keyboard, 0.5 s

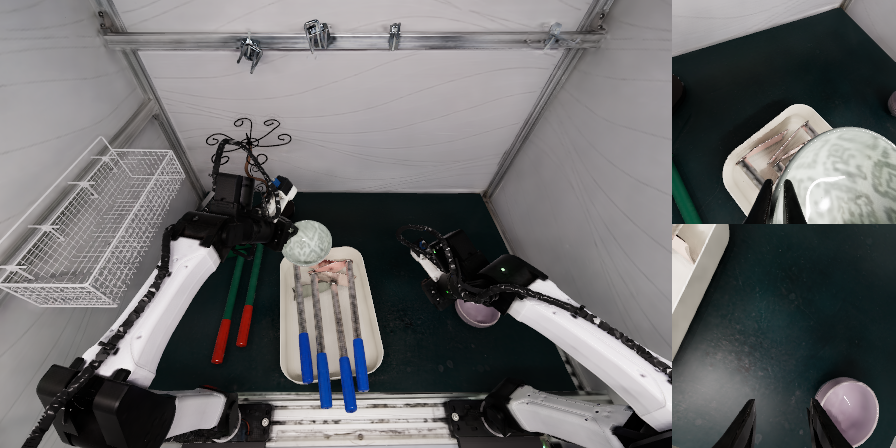R 240 611 316, -6 90 44, 84 -19 51, 38. L -103 508 408, 52 67 53, 80 -16 -58, 9. Camera 794, 0 77 64, 100 0 0

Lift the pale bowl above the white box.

R> d75 f41 w14 e36 j5 L> a115 r85 w5 i7 q36 j1 x9
